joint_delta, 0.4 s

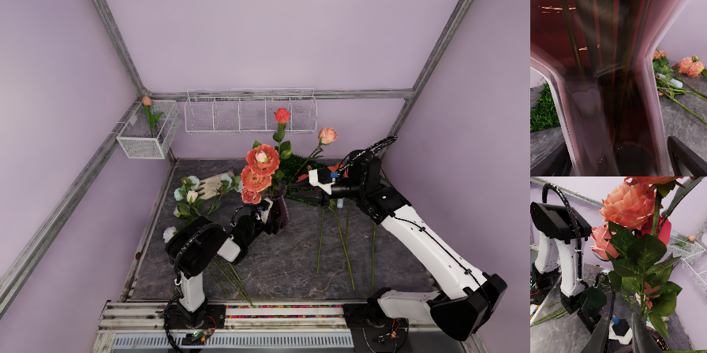R joints 28 74 77 -20 -58 -35, 244 -19 389, 6 99 -15, 95 -1 33, 23. L joints -37 106 29 70 3 0, 357 29 105, 77 -63 -13, -63 -77 1, 86. Camera -121 60 878, 65 0 -76, 0 -100 -1

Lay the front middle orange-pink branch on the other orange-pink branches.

R503523483631400486501 L499501492559505503459
